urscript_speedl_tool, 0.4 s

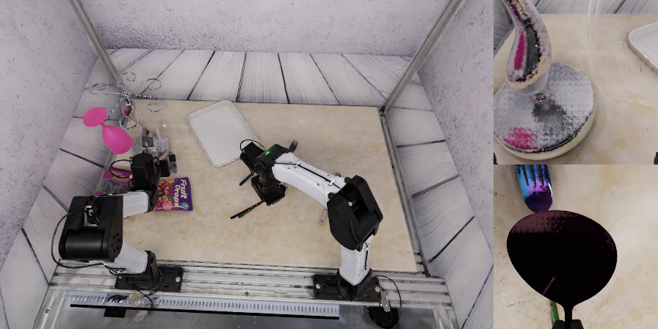R 66 841 369, 0 100 -1, 51 0 -86, 4. L -324 824 527, -13 42 90, 99 6 11, 93. Camera 927, 0 86 51, 100 0 0

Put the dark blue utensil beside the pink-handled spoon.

speedl(in_tool([0.070, -0.005, 0.003, 0.00, 0.01, -0.54]), a=5) # right
rq_move(255) # right
speedl(in_tool([0.000, 0.000, 0.000, 0.00, 0.00, 0.00]), a=5) # left
rq_move(1) # left
